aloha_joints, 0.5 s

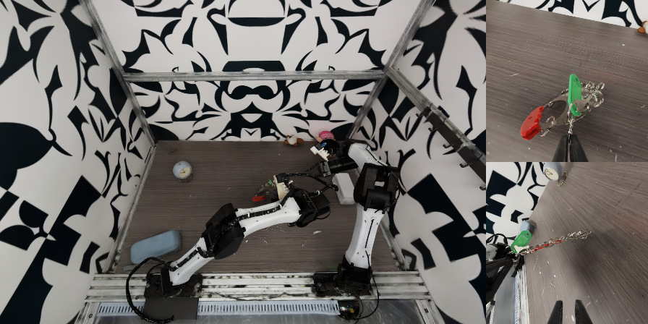R joints -10 133 109 -92 -64 -61, 408 -230 151, -1 92 -39, 56 -32 -76, 12. L joints -69 134 122 -73 -56 -86, 295 -77 166, 78 27 -56, 33 -94 0, 1. Camera -116 62 885, 62 -1 -78, -1 -100 1
[-1.199, 2.334, 2.121, -1.270, -0.975, -1.494, 0.01, -0.181, 2.321, 1.907, -1.609, -1.109, -1.066, 0.13]

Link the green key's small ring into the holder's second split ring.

[-1.196, 2.341, 2.127, -1.276, -0.975, -1.490, 0.00, -0.181, 2.321, 1.907, -1.609, -1.109, -1.066, 0.12]
